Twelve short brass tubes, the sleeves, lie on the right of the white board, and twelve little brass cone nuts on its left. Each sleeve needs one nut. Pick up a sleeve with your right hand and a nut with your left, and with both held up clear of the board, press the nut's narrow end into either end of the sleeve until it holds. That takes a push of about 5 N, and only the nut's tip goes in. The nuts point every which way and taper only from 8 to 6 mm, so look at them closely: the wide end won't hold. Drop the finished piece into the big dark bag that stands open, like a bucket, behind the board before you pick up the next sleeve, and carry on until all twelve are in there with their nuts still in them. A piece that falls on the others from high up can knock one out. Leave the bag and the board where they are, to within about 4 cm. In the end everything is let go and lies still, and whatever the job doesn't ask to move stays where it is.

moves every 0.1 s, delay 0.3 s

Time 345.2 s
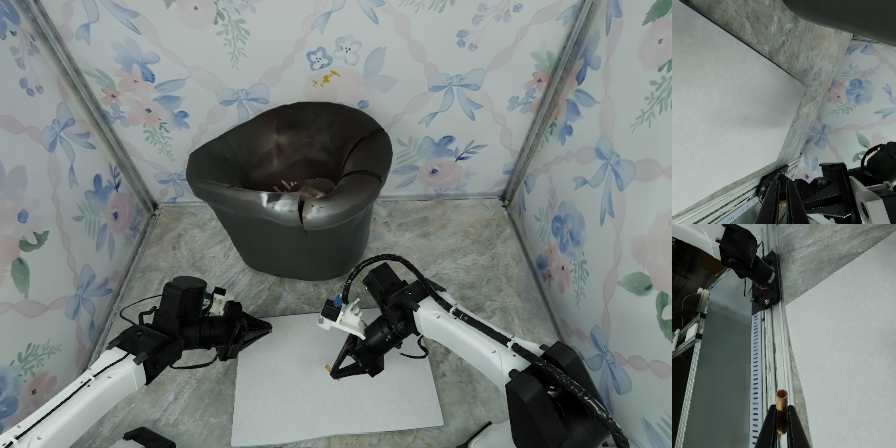C548 R489677316424554463512567573006 L458680337577555532543418538005

R488466513486517519494 L526460499525520481500
R488464513487518519494 L527461497525520481500
R487461514487518520494 L526460495526520481500
R486458517488518520494 L527458492527520480500
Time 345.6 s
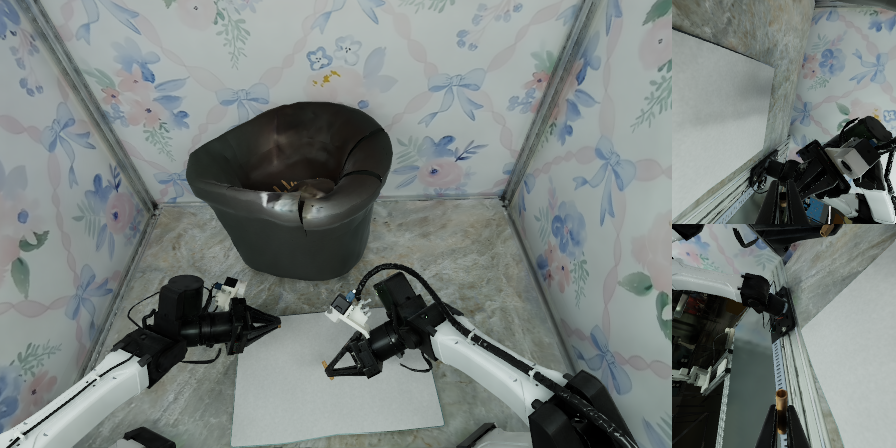C548 R488673316412537470515581556006 L464673337589538526534408518005

R484456517489518520494 L528457490527520480500
R482452521490519519494 L529457486527520480500
R480449524491520519494 L530458482526519480500
R486456521496516516494 L521464484520514484500
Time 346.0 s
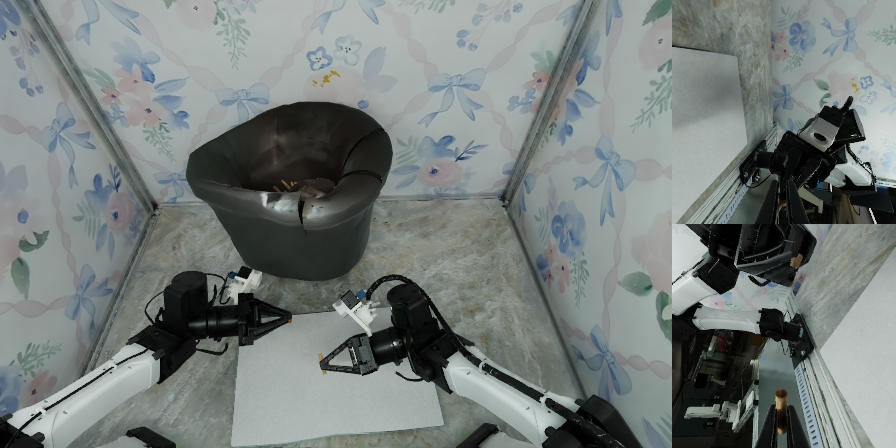C548 R486670318404521481513592537006 L470667337596521516522402498005

R493468517500512512494 L512471489515509488500
R499479513502508508494 L504477494511505492500
R500484508504506506494 L502483496509503494500
R500488506505504505494 L502486496507503495500
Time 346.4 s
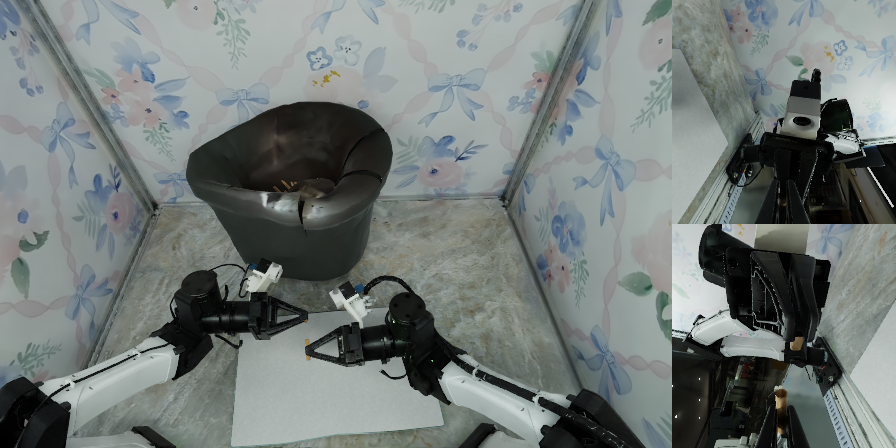C548 R480662321401508492506597524006 L478660333600507503507402480005

R501489505505504505494 L502487497506502496500
R501491503505502504494 L502489497505502496500
R501494502504501502494 L502492498504501497500
R500496501 L501494499503501498500
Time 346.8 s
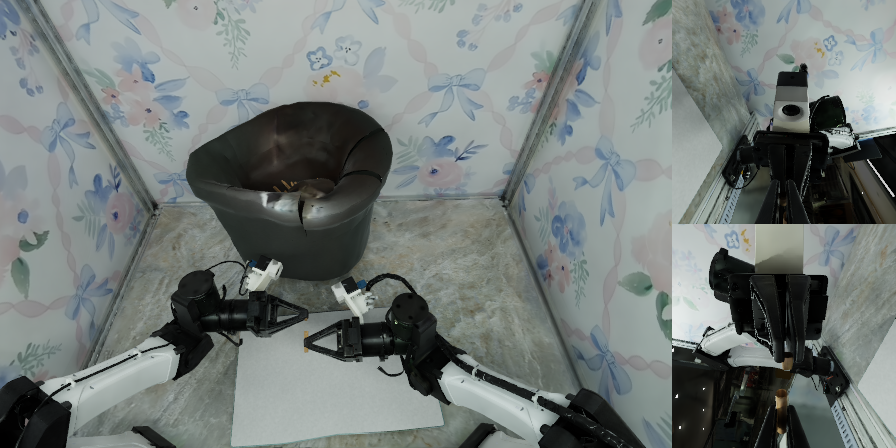C548 R480659323400505497504597523006 L479658333600503501503403476005

R500498500 L500497500
hold
hold
hold
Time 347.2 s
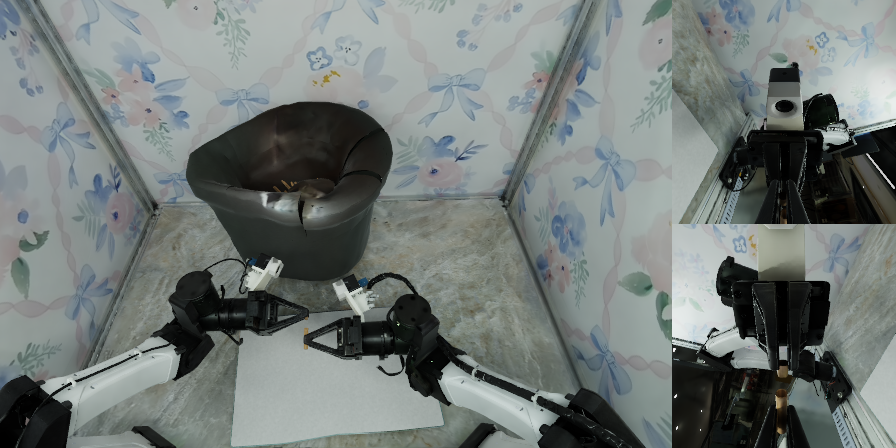C548 R480658324400502498502597525006 L479655332600500499500404472005

hold
hold
hold
R500498502
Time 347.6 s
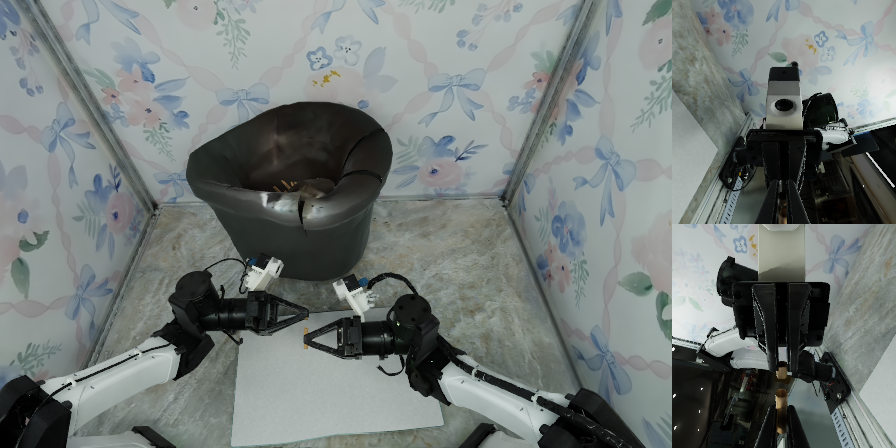C548 R480658324400502498502597526006 L479655332600500499500404472005

R499497504
R499498504
R499498503
R499499502 L501500501500500500507
R499500502
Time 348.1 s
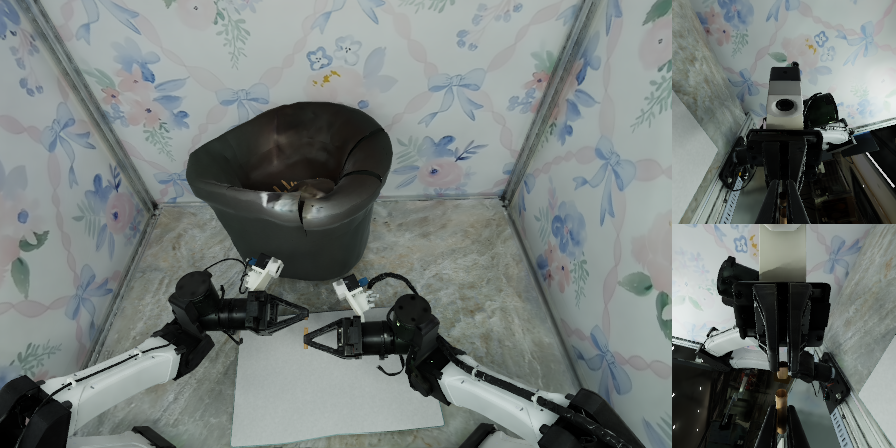C548 R480657324400502498502596527006 L479655332600500499500404472005

R499500502
R499500502
R499500502
hold
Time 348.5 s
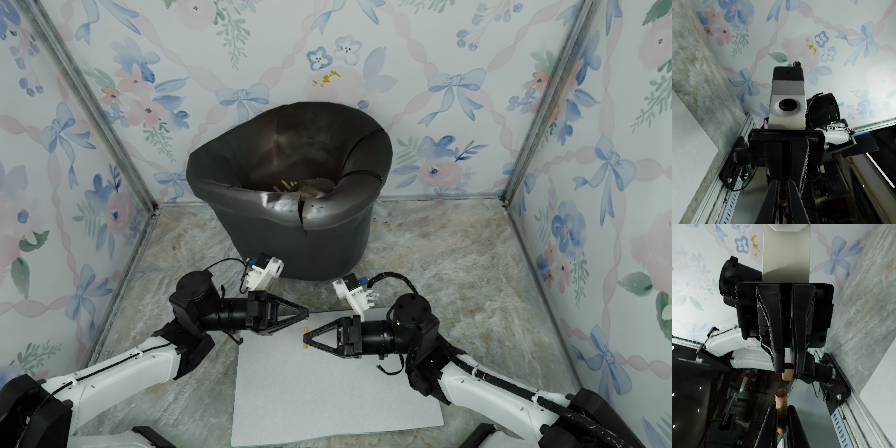C548 R480657324400502498502596527006 L479655332600500499500404472005

hold
hold
hold
hold
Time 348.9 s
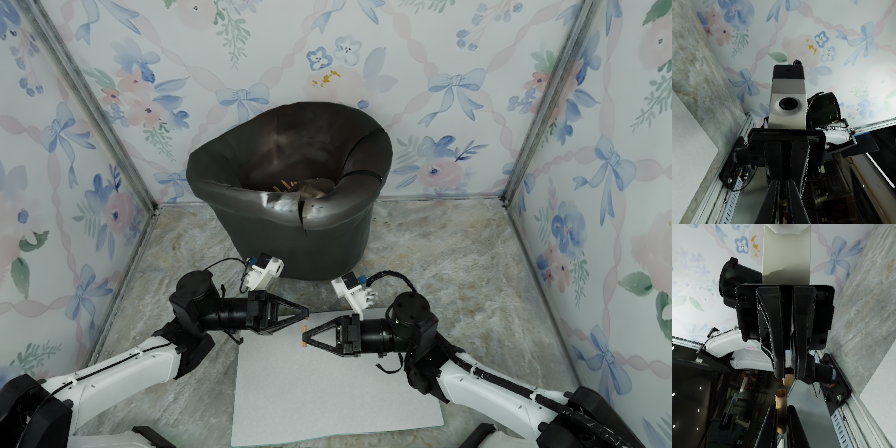C548 R480657325400502498502596527006 L479655332600500499500404472005

hold
R501501501
R502502502
R501502501
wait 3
R500499501
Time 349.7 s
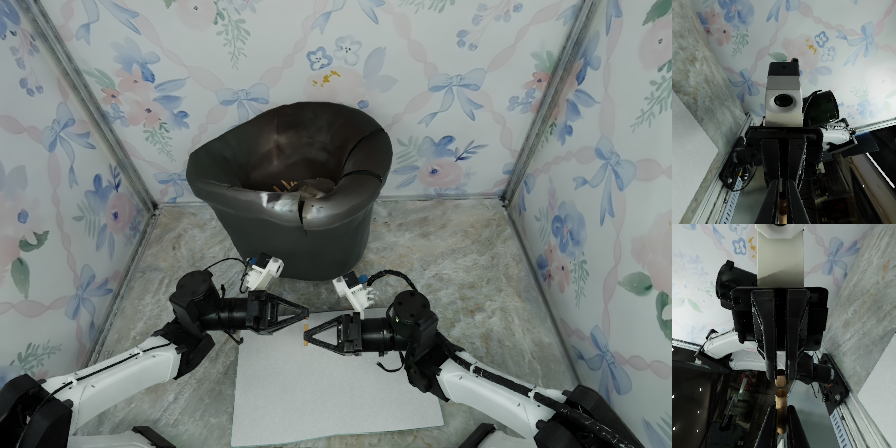C548 R480658325400503499502597526006 L479655332600500499500404472005

R500498504
R500498504
R500496503
R500495501
R500496501
R500496501
